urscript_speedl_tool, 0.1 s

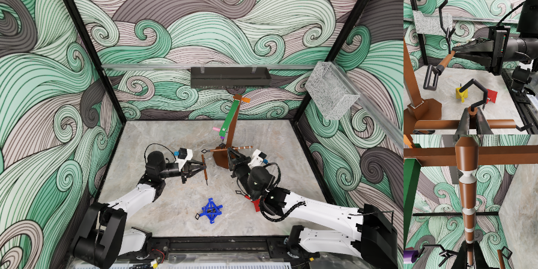R 115 590 423, -38 1 92, -1 100 -1, 8. L 8 634 381, 99 0 14, 14 -4 -99, 10. Camera 876, 0 76 65, 100 -1 0

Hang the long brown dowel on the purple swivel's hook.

speedl(in_tool([-0.002, 0.004, 0.000, 0.00, 0.00, 0.00]), a=5) # right
rq_move(255) # right
speedl(in_tool([0.007, 0.006, -0.004, 0.00, 0.00, 0.00]), a=5) # left
rq_move(255) # left
